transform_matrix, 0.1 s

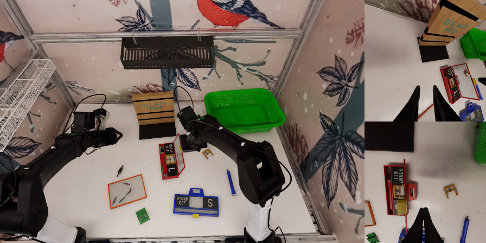R 369 -95 108, 28 10 -95, 16 -99 -6, 0. L 408 218 151, 59 -39 -70, -12 -91 40, 24. Camera -116 -58 876, 63 0 -77, -2 -100 -1
right matrix: 0.947 0.161 0.279 0.369 0.137 -0.985 0.103 -0.095 0.291 -0.059 -0.955 0.108; gripper: 0.000
left matrix: 0.795 -0.118 0.595 0.408 0.158 -0.907 -0.391 0.218 0.585 0.405 -0.703 0.151; gripper: 0.024

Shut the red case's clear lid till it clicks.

right matrix: 0.952 0.155 0.262 0.371 0.133 -0.986 0.098 -0.098 0.274 -0.059 -0.960 0.095
left matrix: 0.796 -0.118 0.594 0.408 0.158 -0.907 -0.391 0.218 0.585 0.405 -0.703 0.151; gripper: 0.026
